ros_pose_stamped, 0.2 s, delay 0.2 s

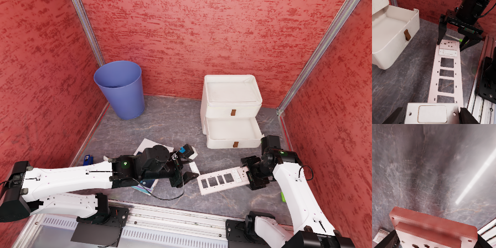R 191 -274 127, 17 21 -96, -92 -31 -23, 70. L 152 -44 230, 34 -81 -48, -90 -43 9, 56. Camera -114 -32 821, 62 4 -78, 10 -99 2
right_pose: {position: {x: 0.1908, y: -0.2738, z: 0.1274}, orientation: {x: -0.811, y: 0.570, z: -0.010, w: 0.134}}
right_gripper: {position: 0.0702}
left_pose: {position: {x: 0.1521, y: -0.0440, z: 0.2301}, orientation: {x: 0.739, y: -0.438, z: 0.410, w: 0.307}}
left_gripper: {position: 0.0562}

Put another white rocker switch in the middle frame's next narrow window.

right_pose: {position: {x: 0.1907, y: -0.2738, z: 0.1274}, orientation: {x: -0.810, y: 0.570, z: -0.011, w: 0.134}}
right_gripper: {position: 0.0537}
left_pose: {position: {x: 0.1532, y: -0.1073, z: 0.2301}, orientation: {x: 0.689, y: -0.466, z: 0.442, w: 0.336}}
left_gripper: {position: 0.0151}
